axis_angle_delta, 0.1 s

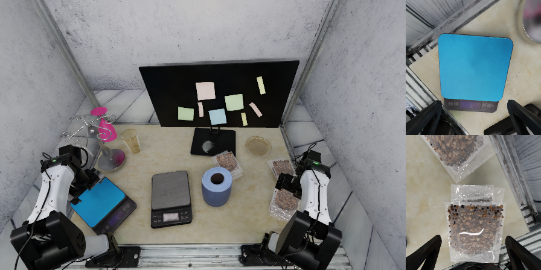R 206 -422 128, 14 -8 -99, -51 -86 0, 87. L 217 423 150, 10 17 -98, 85 -53 0, 87. Camera -132 -55 882, 66 0 -75, -1 -100 -1

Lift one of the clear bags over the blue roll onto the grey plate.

right position: -0.2 0.1 -0.1; rotation: 0.38 0.92 -0.06 1.0
left position: 0.0 0.0 0.0; rotation: 0.19 0.98 0.06 0.1
